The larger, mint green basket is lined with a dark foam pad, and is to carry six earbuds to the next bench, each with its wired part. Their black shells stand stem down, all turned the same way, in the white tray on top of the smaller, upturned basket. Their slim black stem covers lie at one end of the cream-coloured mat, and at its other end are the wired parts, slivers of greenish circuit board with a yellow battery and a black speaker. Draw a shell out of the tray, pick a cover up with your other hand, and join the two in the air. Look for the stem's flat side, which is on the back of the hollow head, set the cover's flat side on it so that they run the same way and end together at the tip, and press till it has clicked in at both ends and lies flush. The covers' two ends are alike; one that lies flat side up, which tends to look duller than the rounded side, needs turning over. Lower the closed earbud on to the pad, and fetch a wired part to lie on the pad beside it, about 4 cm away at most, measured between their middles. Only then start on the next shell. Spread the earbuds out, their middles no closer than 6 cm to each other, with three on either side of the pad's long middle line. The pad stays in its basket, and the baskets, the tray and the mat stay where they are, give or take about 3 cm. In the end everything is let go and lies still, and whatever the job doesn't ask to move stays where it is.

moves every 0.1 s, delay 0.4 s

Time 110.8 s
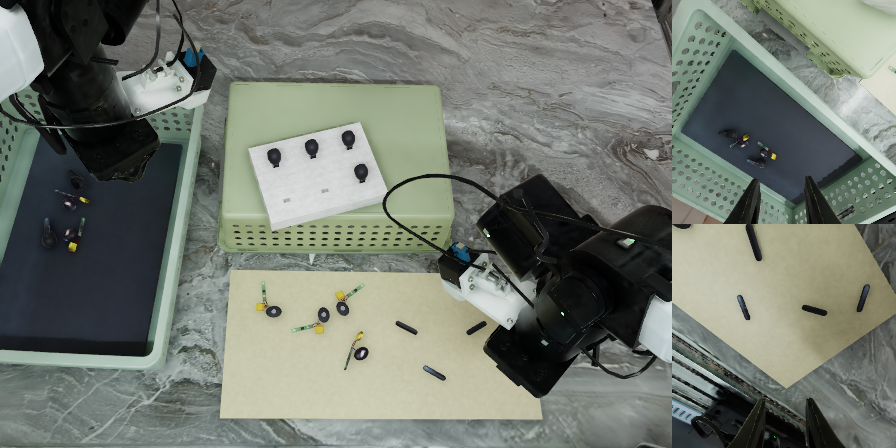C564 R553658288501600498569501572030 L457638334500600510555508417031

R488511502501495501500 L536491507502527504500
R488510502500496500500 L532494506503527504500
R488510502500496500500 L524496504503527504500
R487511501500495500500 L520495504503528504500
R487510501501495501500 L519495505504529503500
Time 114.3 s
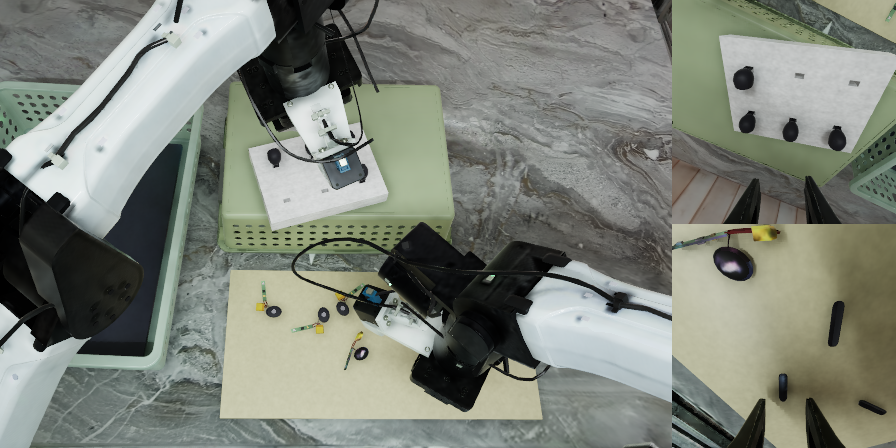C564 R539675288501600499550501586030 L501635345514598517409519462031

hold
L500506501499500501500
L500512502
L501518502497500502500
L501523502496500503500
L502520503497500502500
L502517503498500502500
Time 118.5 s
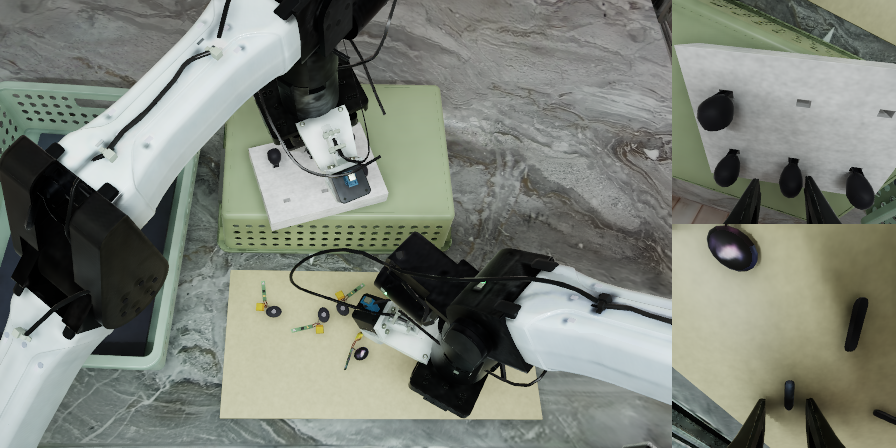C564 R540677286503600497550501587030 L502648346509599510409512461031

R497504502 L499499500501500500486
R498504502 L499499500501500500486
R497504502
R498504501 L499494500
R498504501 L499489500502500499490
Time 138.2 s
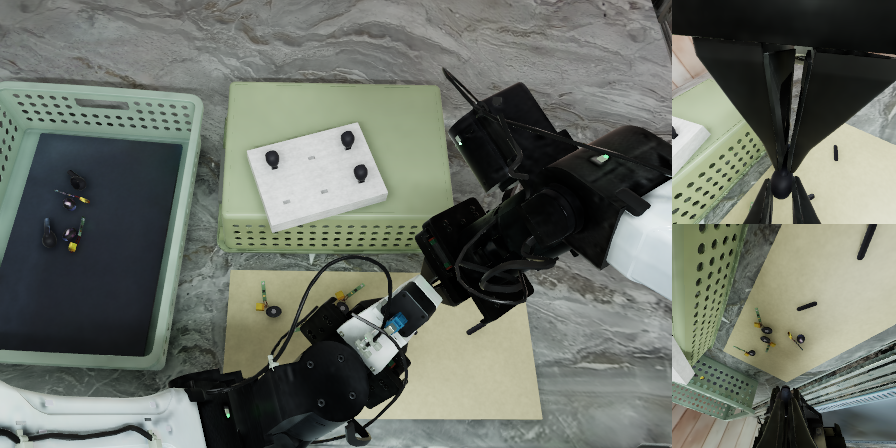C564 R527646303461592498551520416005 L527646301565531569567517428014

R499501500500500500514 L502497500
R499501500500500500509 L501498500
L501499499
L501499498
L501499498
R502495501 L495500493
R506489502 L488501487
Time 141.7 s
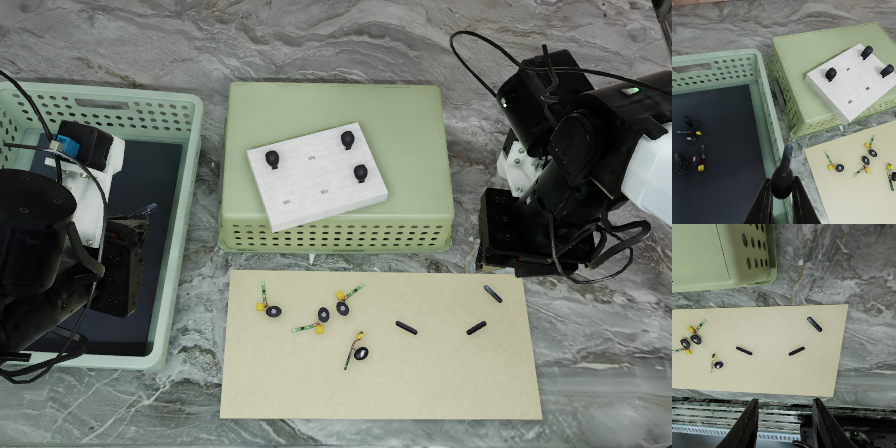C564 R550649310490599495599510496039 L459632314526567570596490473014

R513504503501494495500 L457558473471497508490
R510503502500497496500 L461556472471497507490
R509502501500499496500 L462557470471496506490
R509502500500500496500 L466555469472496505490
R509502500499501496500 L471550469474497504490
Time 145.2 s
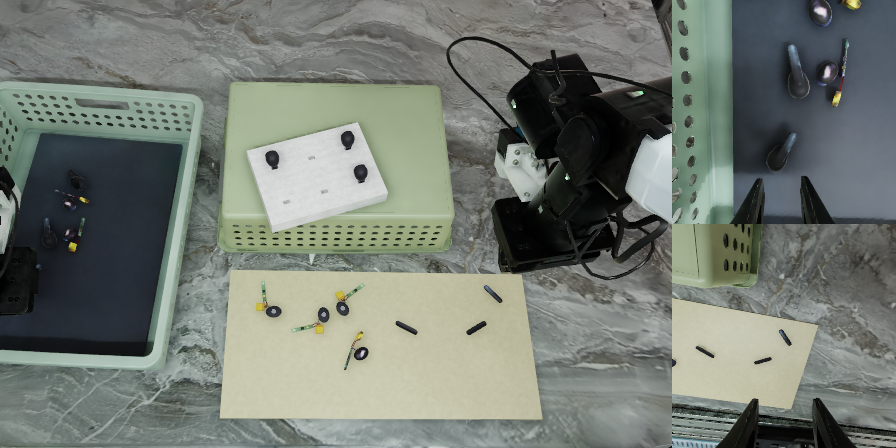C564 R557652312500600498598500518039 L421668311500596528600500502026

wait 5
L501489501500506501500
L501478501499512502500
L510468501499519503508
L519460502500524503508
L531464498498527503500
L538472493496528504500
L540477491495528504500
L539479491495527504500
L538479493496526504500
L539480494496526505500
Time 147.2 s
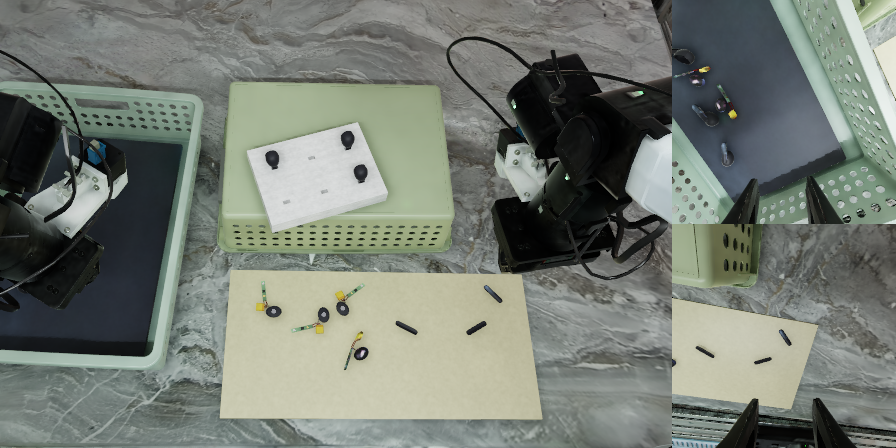C564 R557652312500600498598500518039 L446650310508597522582506443033

L538494495497526505500
L535499495497526505500
L533502495497527505500
L532507496497528505500
L531510497497529505500
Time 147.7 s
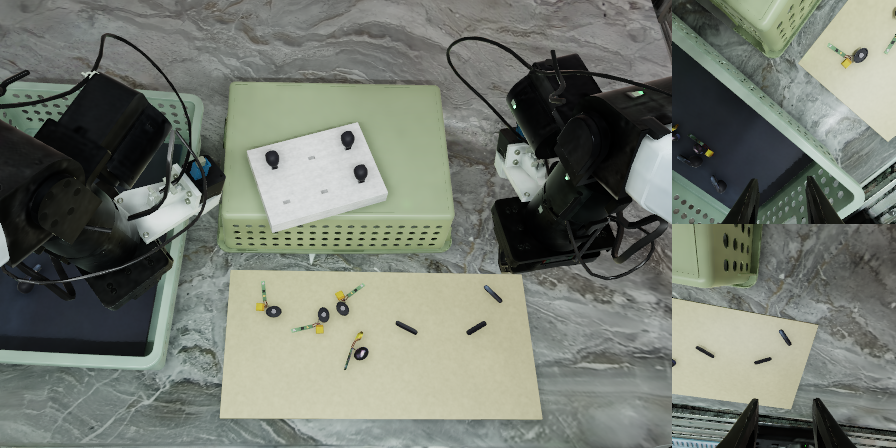C564 R557652312500600498598500518039 L462647309509598516561507421033

L530513497497529504500
L530515498498529504500
L530517499498530503500
L530519501499530502500
L529521502499530502500
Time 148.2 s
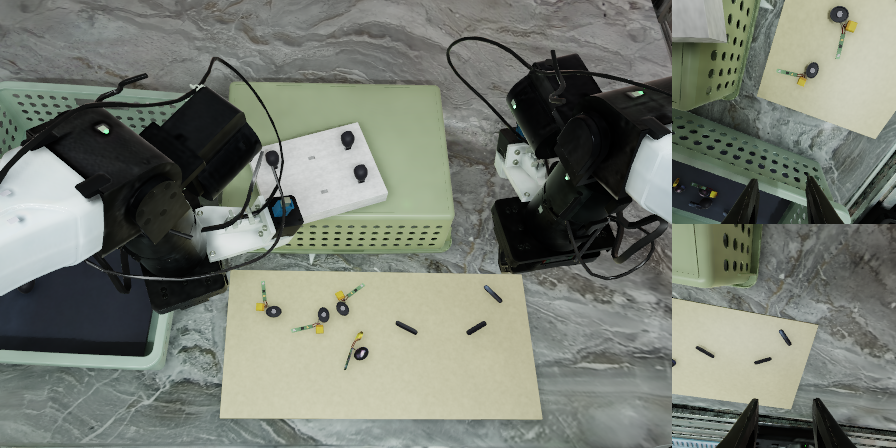C564 R557652312500600498598500518039 L476652307506600508528506404033

L528521501499530502500
L521513501499522501500
L519511501499520500500
L517510502499519500500
L517512501499518500500
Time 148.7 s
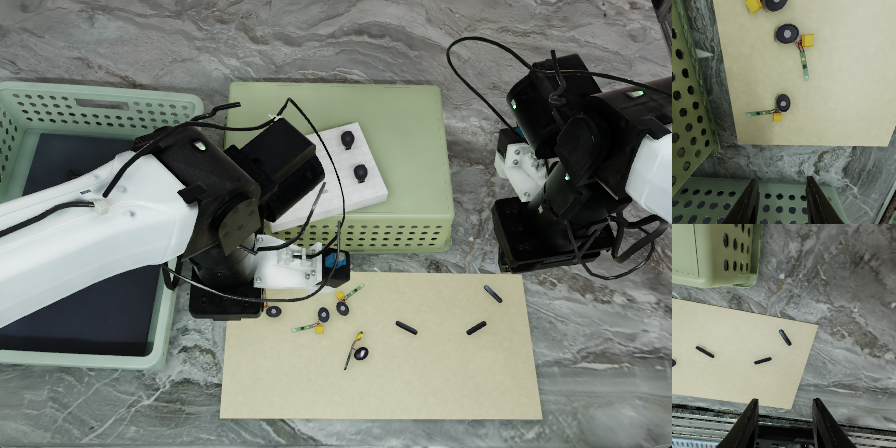C564 R557652312500600498598500518039 L484661305502600503498503400033

L515511499498516501500
L511508499499513500500
L509506500499510500500
L508506500499508500500
L506508499499508500500
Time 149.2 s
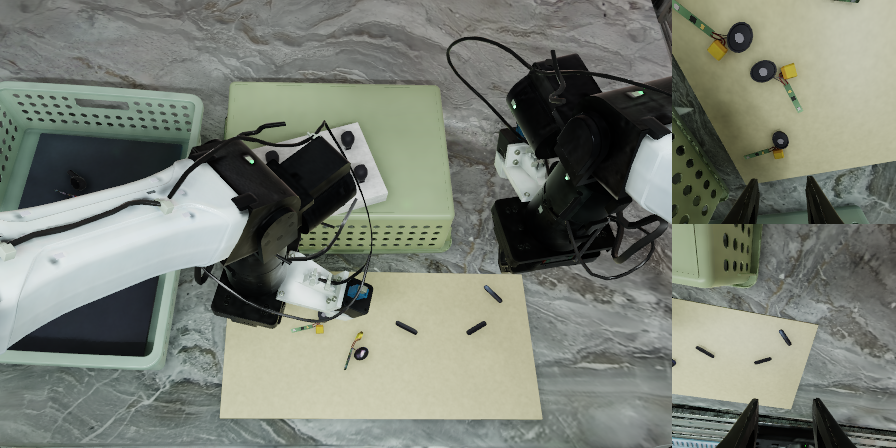C564 R557652312500600498598500518039 L489667306500600501476501403033

L506509498499507500500
L506509498499507500500
L504508497498506501500
L502507495498505502500
L501504495498504501500
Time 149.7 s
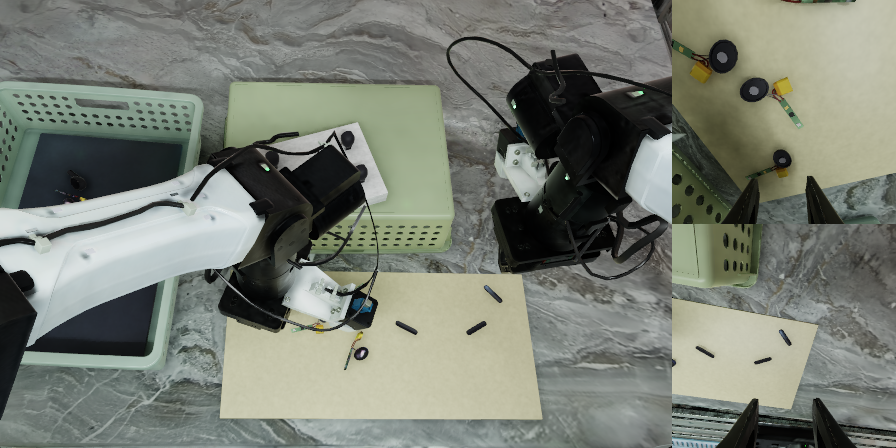C564 R557652312500600498598500518039 L491670306500600501467501406033

L501502496498503501500
L501502496498503501500
L500502495498503501500
L501502496498502501500
L501501497
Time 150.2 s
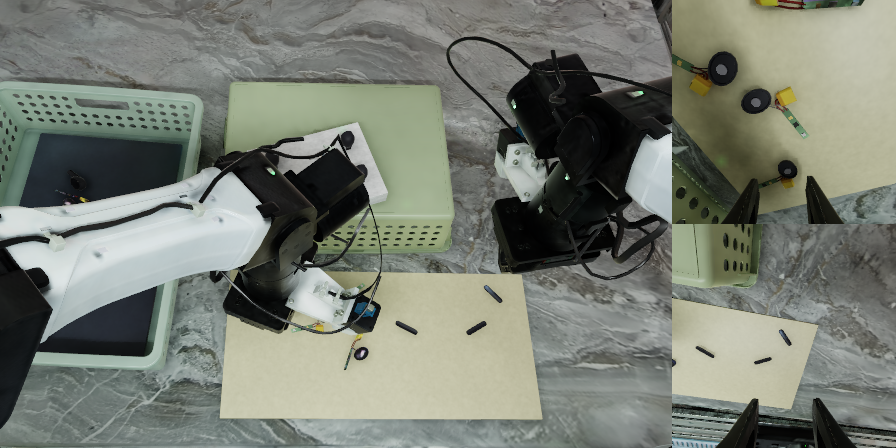C564 R557652312500600498598500518039 L492672306500600501464501407033

L501500498
hold
L501498499
L501498499
L501498499
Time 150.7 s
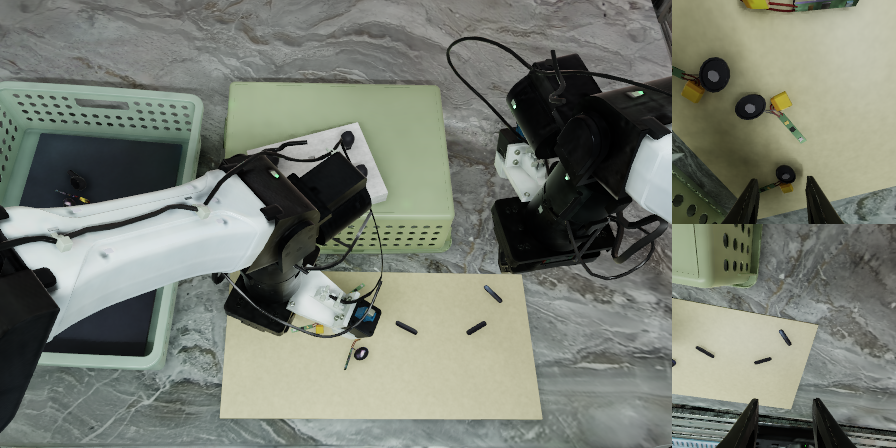C564 R557652312500600498598500518039 L492673306500600501462500408033

hold
hold
hold
hold
hold
hold
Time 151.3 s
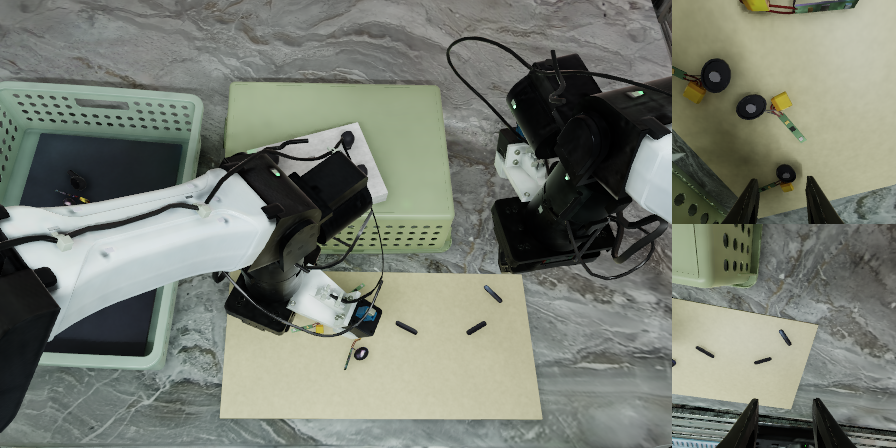C564 R557652312500600498598500518039 L493672306500600500462500408033

L499501498
L498501497
L498501497
L498501497
L497505498
L497508498
L497511498
L497515498
L497513498
L497511498
L497509498
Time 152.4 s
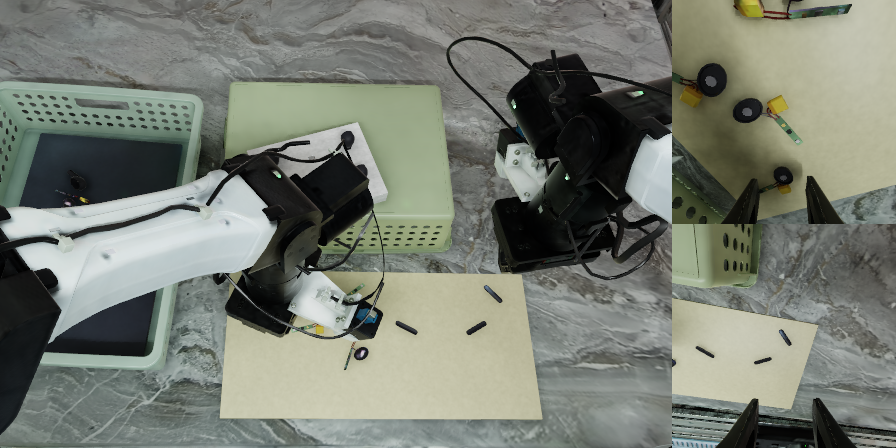C564 R557652312500600498598500518039 L493673305500600500461500408033

L496508497
L496508497499499501475
L496508497499499501475
L496507497499500501487
L497506498
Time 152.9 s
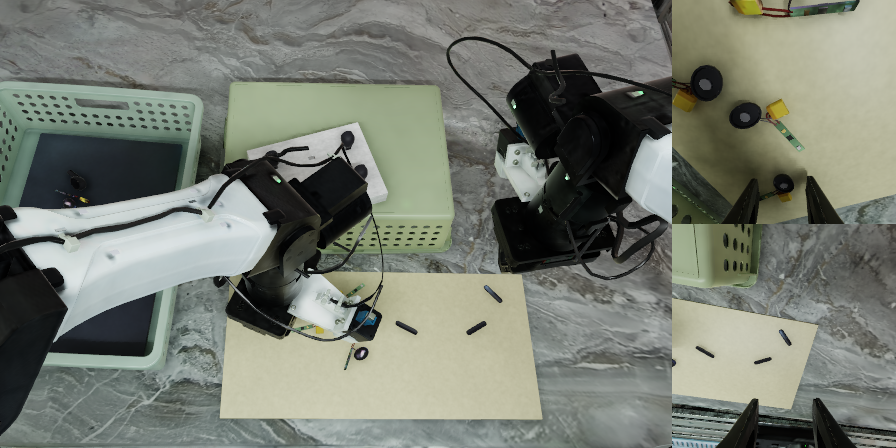C564 R557652312500600498598500518039 L493674305500600500461500408033

L497506498
L497506498
L496488498499499501505
L496470498
L493450499500492500500
L490433501501484499500
L484432502502476498500
L478440501501472499500
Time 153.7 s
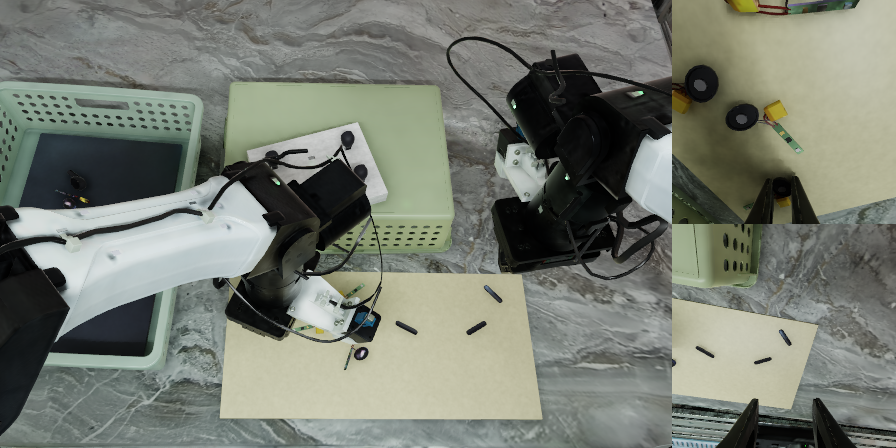C564 R557652312500600498598500518039 L492674305500600500461499408013

L469455501499470501500
L464462501498469502500
L462467502499469501500
L461468503501468500500
L459473504502469499500
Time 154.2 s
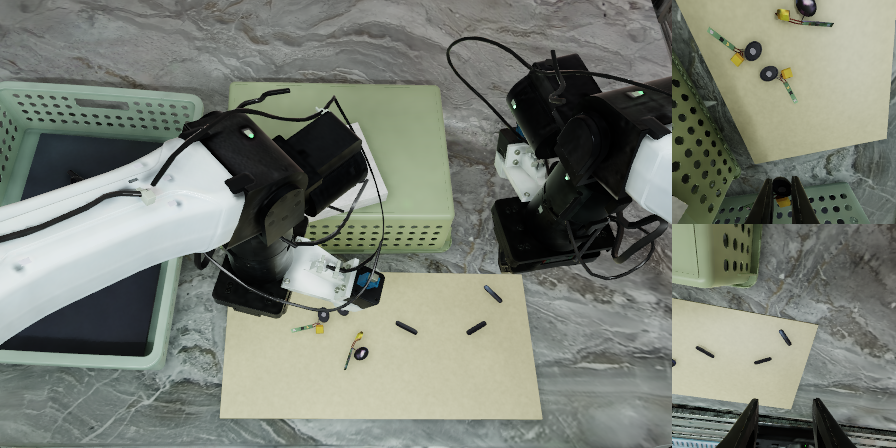C564 R557652312500600498598500518039 L490656305501600501479501402013

L457480502501469499500
L454488501500470500500
L454493500499470501500
L454496501500471501500
L453498501500472500500
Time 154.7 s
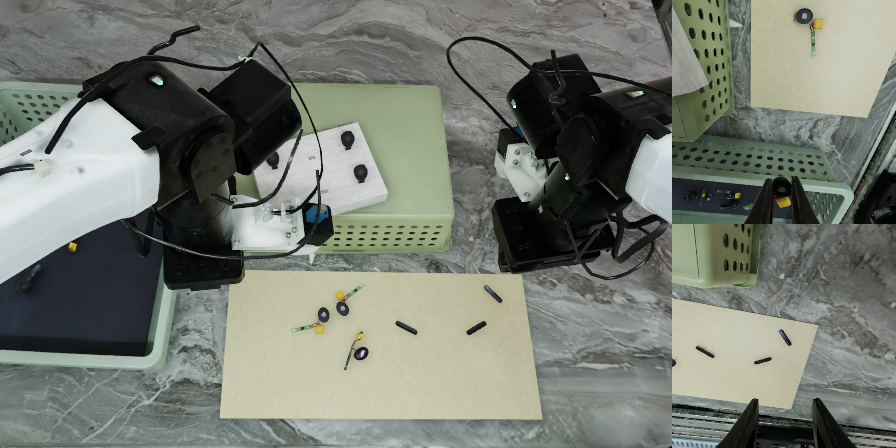C564 R557652312500600498598500518039 L476646308501600500516500401013

L453501502501473500500
L454504503502473500500
L458509504502473500500
L460512506503474500500
L462517508504474500500
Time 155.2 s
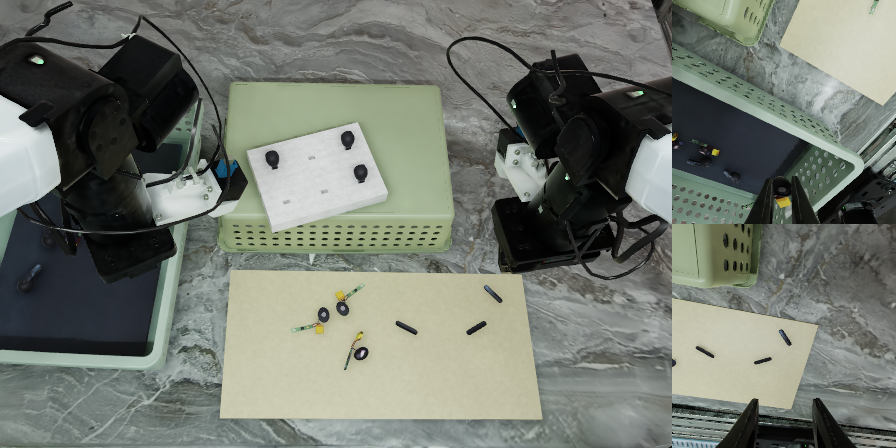C564 R557652312500600498598500518039 L456646309500600498554498416013

L464519508504474500500
L466523509505474500500
L469524509505474500500
L479516509505481500500
L484516509505484500500
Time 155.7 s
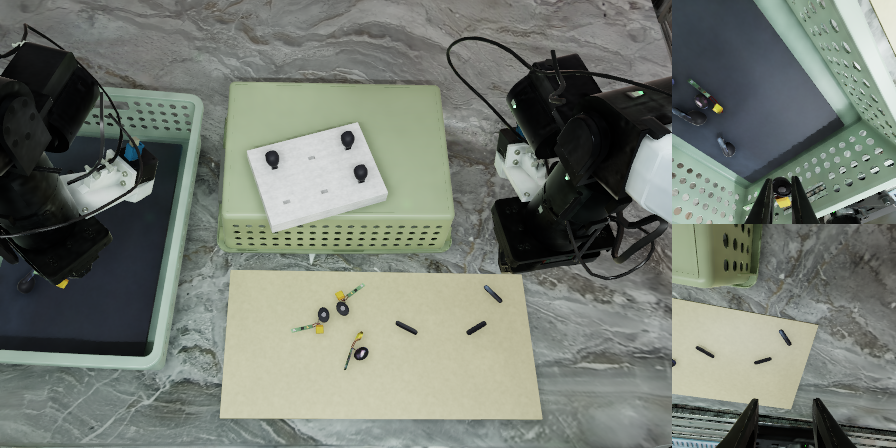C564 R557652312500600498598500518039 L441652310500600496577498436013

L487518509504485500500
L487521506503486501500
L490516505502489501500
L494510505503493501500
L495506506503496501500
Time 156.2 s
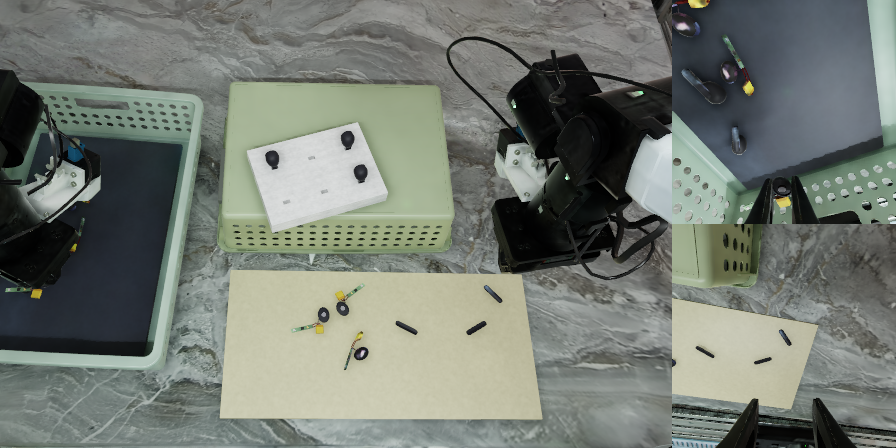C564 R557652312500600498598500518039 L431660311501600498590498457013

L495505503502497501500
L495508502501497501500
L495511501501497501500
L495512500500497501500
L495508501501497501500
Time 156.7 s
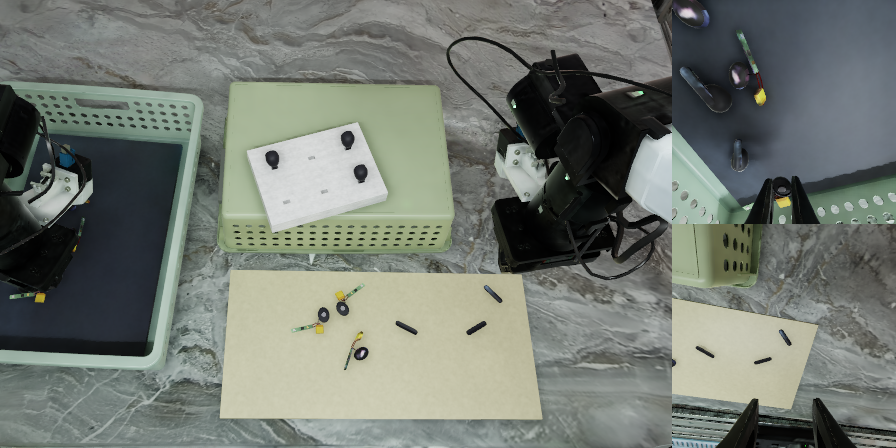C564 R557652312500600498598500518039 L430666312501600499594499465013

L495507502501497501500
L495508502501497501500
L495510501
L496510500
L496506500
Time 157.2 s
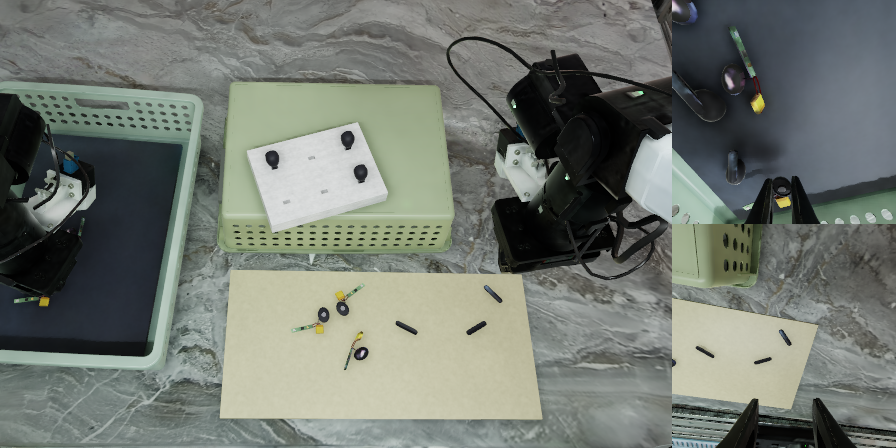C564 R557652312500600498598500518039 L430669312501600499594499465013

L495503501
L495502501
L495501500
L495501500
L495501499
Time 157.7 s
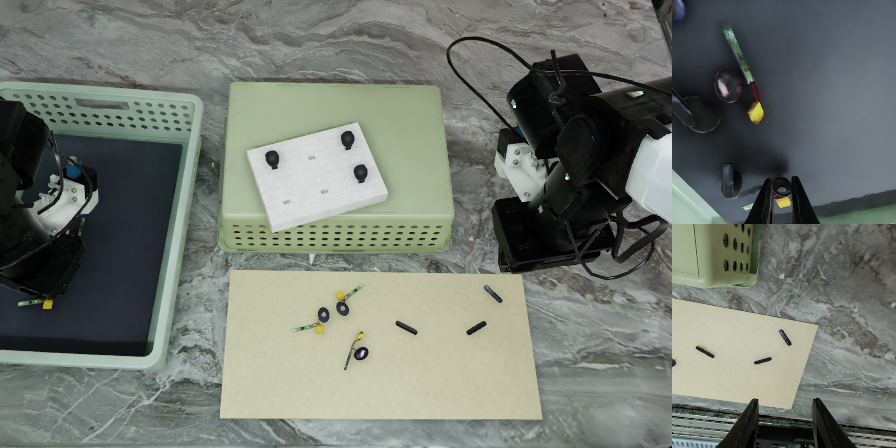C564 R557652312500600498598500518039 L430671312501600499594499465013

L496501500
L497501500
hold
hold
hold
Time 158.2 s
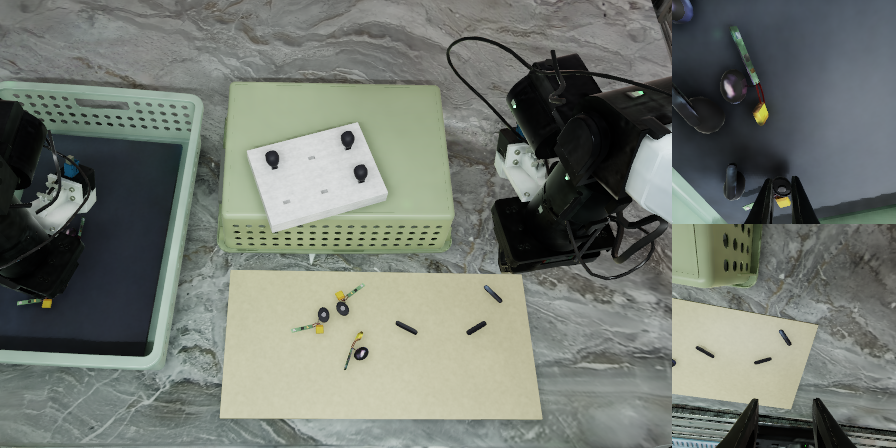C564 R557652312500600498598500518039 L429672313501600499594499467013

hold
L500500500500500501514
L500500500500500500509
hold
hold
hold
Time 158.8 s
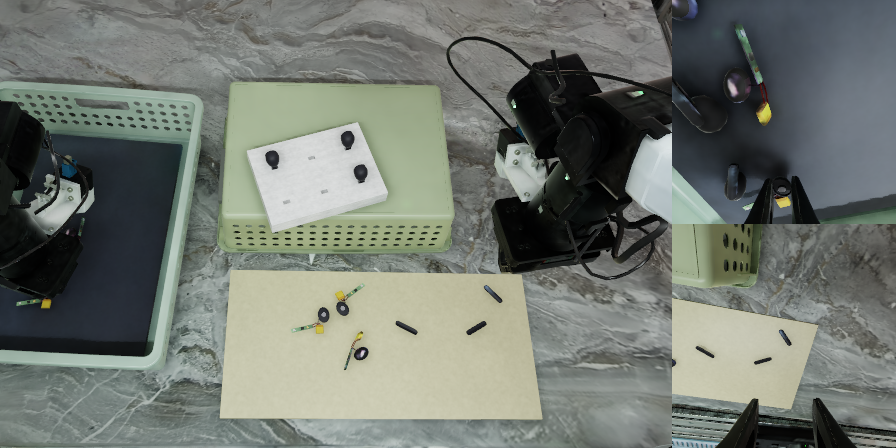C564 R557652312500600498598500518039 L429672313501600499595499468017

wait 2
R500501500 L501489500501507501500
R500502500 L501479500502513501500
R500504500 L508467503503520501509
R500506500 L514456507505524501509
R500508499 L523452512506528501506
R500510498 L528455510506529502500
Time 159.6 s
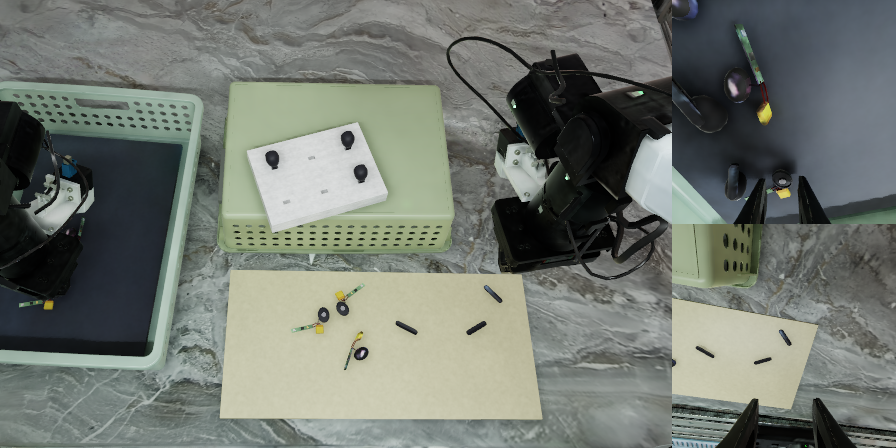C564 R557652312500600499598500518039 L429671312501600499594499465022

R501512497 L529459507504529502500
R501513497 L529460506504529502500
R500514497 L529458507504529502500
R500514498 L529458508504529502500
R500514498 L530460507504529502500
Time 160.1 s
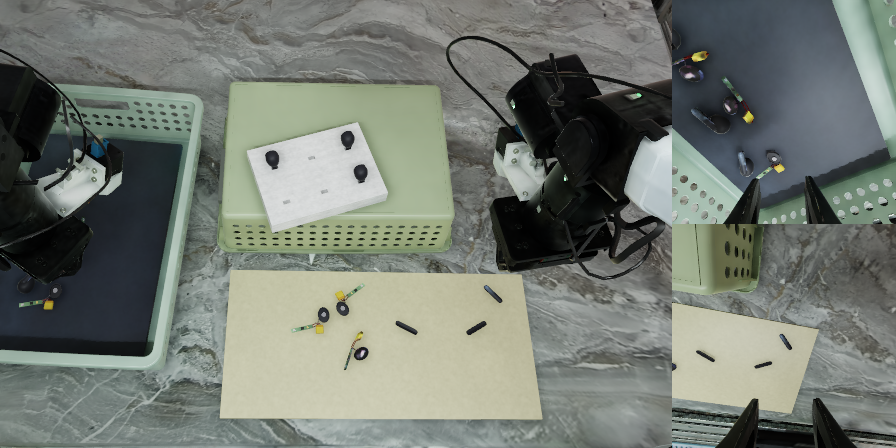C564 R557653313499600500598501518039 L436659316500600505581503442031

R500514498 L531464507503529502500
R501514498 L533470507503529503500
R501514498 L534472508503529503500
R501514498 L537475509503529503500
R501514498 L538477510504529503500
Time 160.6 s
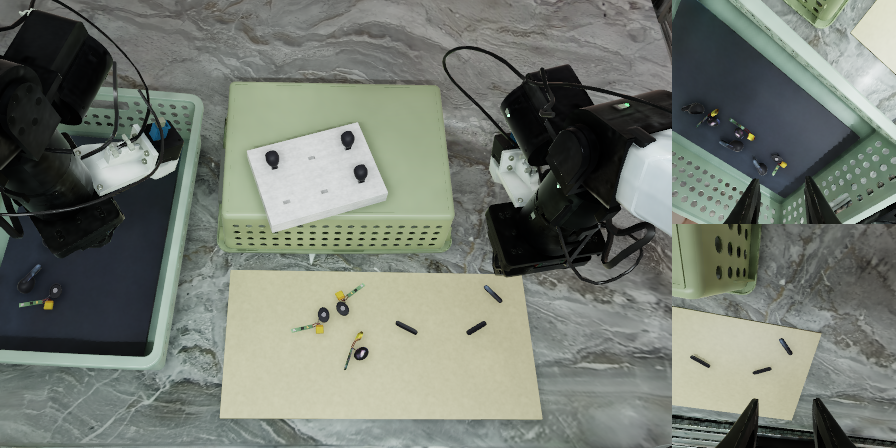C564 R557656313499600500598501518039 L448645319501599511556508418031

R501515498 L540482510504529502500
R501515498 L541486510504529502500
R501514497 L539489511504529502500
R501514497 L537491511505529502500
R501514498 L535492510505529501500
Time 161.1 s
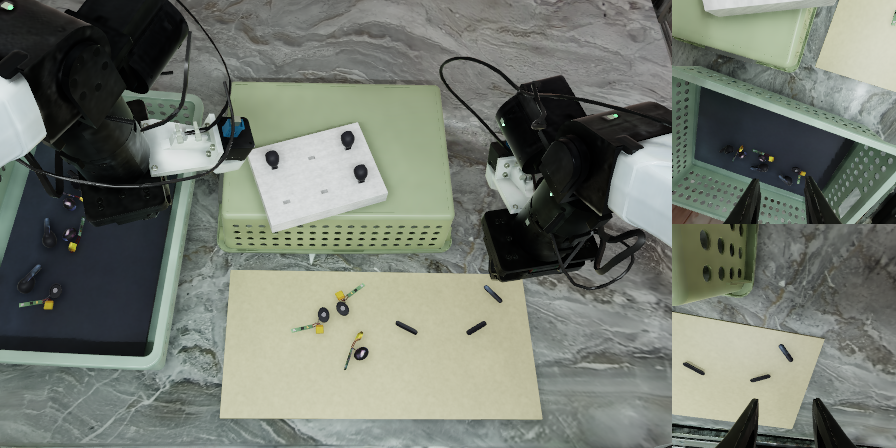C564 R557660313499600500598501518039 L463637323502599514525513404031

R501514498 L534492510506530501500
R501514498 L536491511506530501500
R501514497 L537491512506531500500
R501514497 L538491513507531500500
R501514497 L537492512506531500500
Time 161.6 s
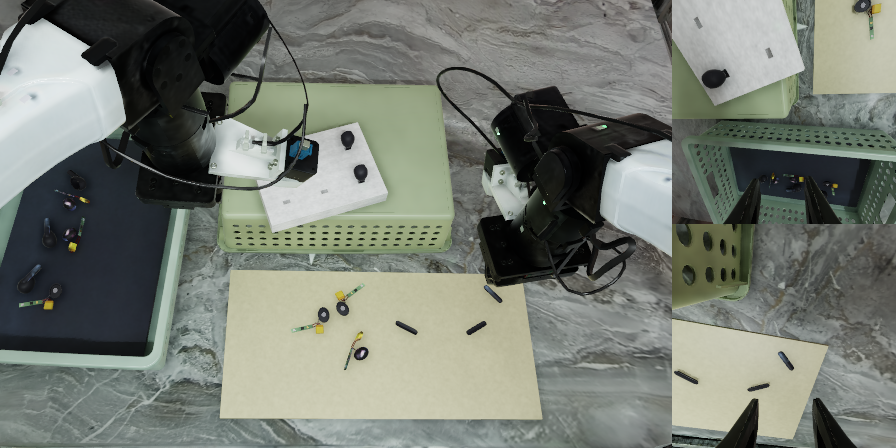C564 R556664313499600500598501518039 L476636326504599516491516402031

R501514497 L538492511506531499500
R501514497 L540492511506532499500
R501514496 L539493509506532499500
R501514496 L541493508505532498500
R501513497 L540493507505532498500
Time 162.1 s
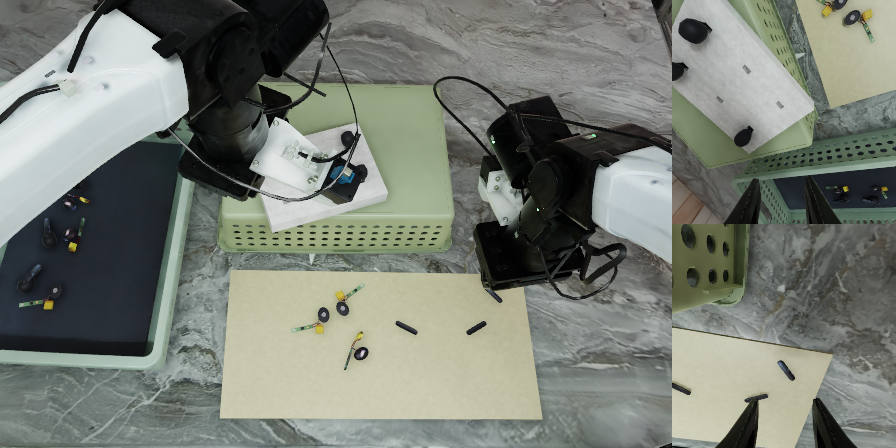C564 R556668313499600500598501518039 L488636330507598518458520411031

R501512497 L540493506504532498500
R501510497 L530493502502524499500
R502509496 L527493499502523499500
R502508495 L524494497501521499500
R502508495 L524494498501520499500
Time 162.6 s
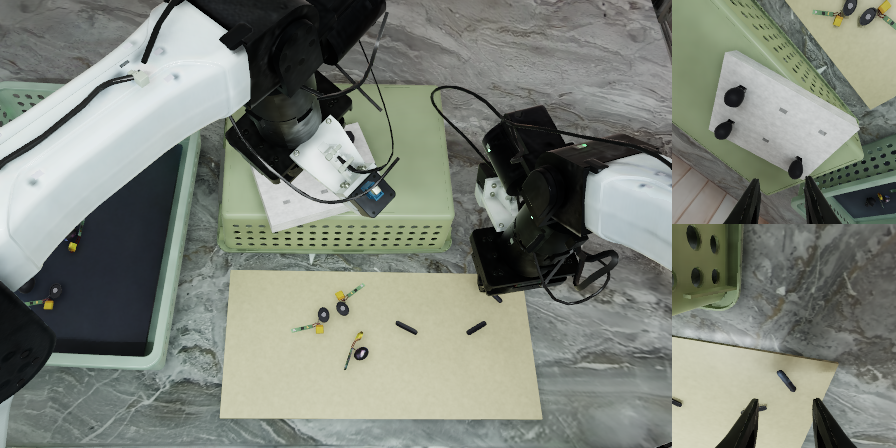C564 R556671313499600500598501518039 L500637335513597521430524433031

R502508495 L522494497500517498500
R502508495 L519495496500515498500
R502507495 L517495494500513498500
R502507494 L517494495500513498500
R502507494 L518494495500513498500
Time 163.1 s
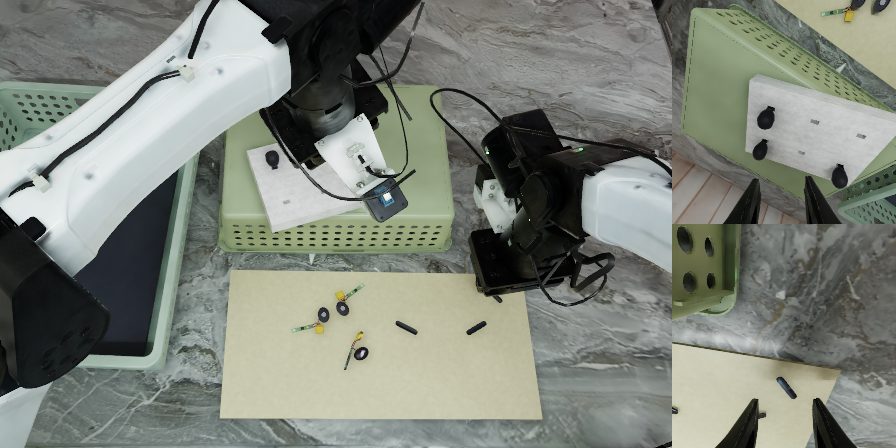C564 R556672314499600500598501518039 L508637338516596521415525453031

R502507494 L518495495500513498500
R501506495 L516496494499512498500
R501503498 L513495493499509498500
L511495493499507498500
L509495492498505498500
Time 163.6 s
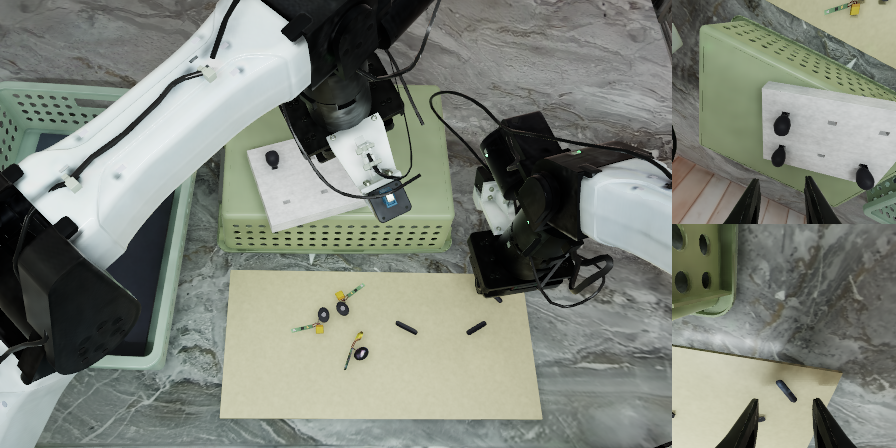C564 R557674313500600499598501518039 L512637339518596520410524463031

L509494492499505497500
L509495492499504497500
L508495492499504497500
L507495493499503497500
L505495496499502498500
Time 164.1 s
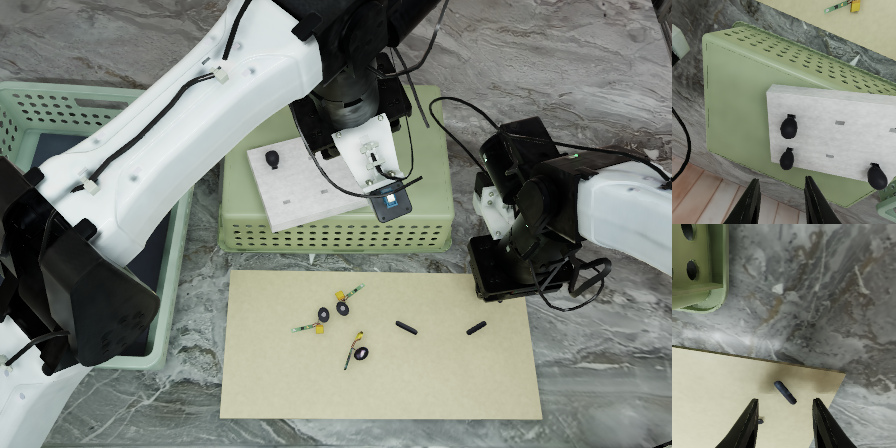C564 R557675312500600499598500518039 L513637340518596520409524467031

L502495498
L500495500
hold
hold
hold
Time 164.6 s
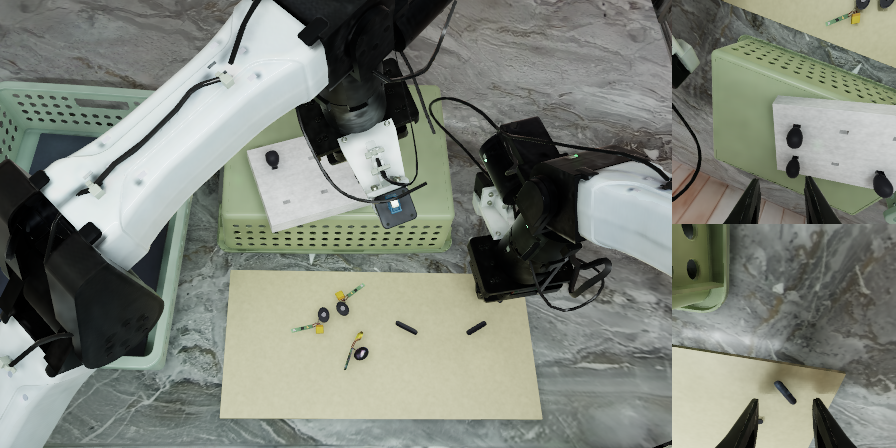C564 R557675312500600499598500518039 L515636337521596518408525470031

hold
hold
hold
hold
L500502501
